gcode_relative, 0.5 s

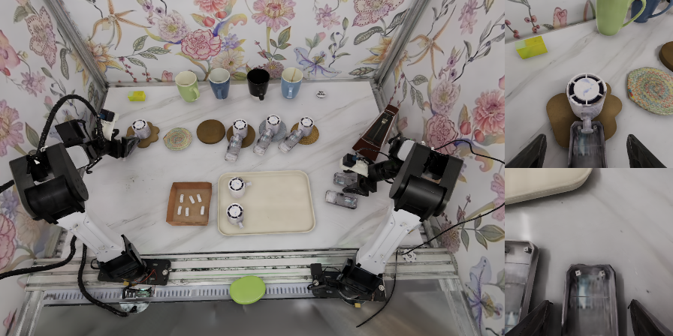R 335 -334 14, 10 63 -77, 99 -15 0, 73. L 421 430 80, 80 -31 -52, -36 -93 1, 69. Camera -137 -41 878, 50 3 -87, 7 -100 0

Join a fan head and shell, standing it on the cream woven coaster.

T1 G91 G1 X-0.6 Y-0.4 Z-0.1 A-0.2 B0.3 C0.0 S33.3
T2 G91 G1 X3.8 Y-7.6 Z6.2 A-0.5 B1.5 C0.5 S69.5
